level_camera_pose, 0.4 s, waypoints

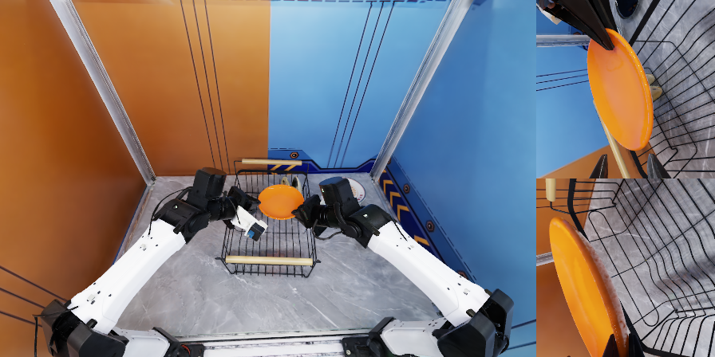R 97 580 422, -56 64 52, 44 76 -47, 5. L -34 538 417, 66 56 50, -42 83 -37, 29. Camera 852, 1 71 70, 100 -1 0
R524645355444564552544576453005 L492635354566556550458583463029

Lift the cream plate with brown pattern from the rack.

R558652359480564574513577437000 L496643364563554556501572430030
